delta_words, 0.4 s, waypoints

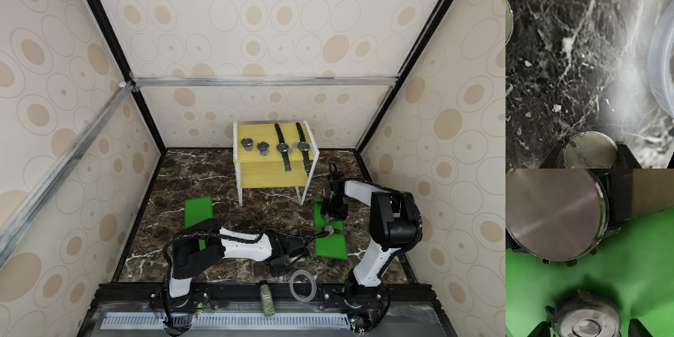R 352 854 425, 1 100 -2, 95 -2 -31, 55. L 110 862 224, 21 98 4, 19 0 -98, 39. Camera 876, 1 77 64, 100 -1 0

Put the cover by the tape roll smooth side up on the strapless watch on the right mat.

R left 19 up 61 near 10 tipaway 6 cw 4 tipleft 5 close 1 L left 6 up 55 away 3 tipnear 1 tipleft 1 close 3
